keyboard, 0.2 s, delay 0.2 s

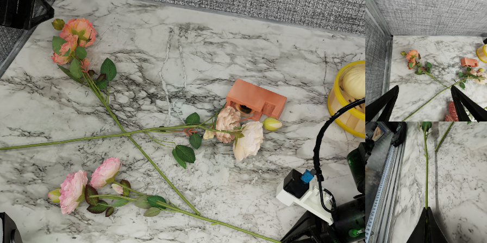R 175 686 254, -77 63 -9, 26 44 86, 2. L -268 456 578, 39 70 61, 90 -15 -40, 93. Camera 711, 0 80 60, 100 0 0

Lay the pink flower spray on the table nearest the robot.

R> x2
